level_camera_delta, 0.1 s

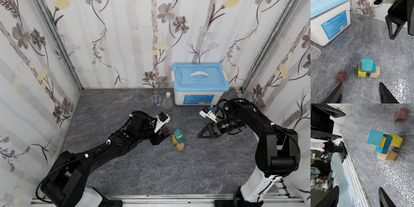R 218 731 402, -84 52 -15, 41 79 46, 58. L 48 726 429, 77 49 41, 47 -1 -88, 55. Camera 905, 0 77 63, 100 0 0

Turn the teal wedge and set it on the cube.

done
